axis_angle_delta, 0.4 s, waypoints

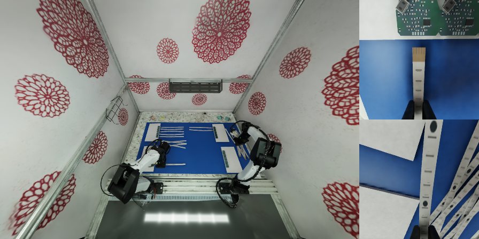R 318 -424 60, -1 -1 -100, 32 -95 1, 9. L 162 224 24, 0 1 -100, 100 -1 0, 8. Camera -94 83 881, 65 0 -76, 0 -100 0

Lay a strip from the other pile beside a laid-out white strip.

right position: 7.1 11.1 1.3; rotation: -0.02 -0.03 1.00 34.4; gripper: 0.5
left position: 0.1 0.0 0.0; rotation: 0.48 0.87 0.02 0.1; gripper: 0.4
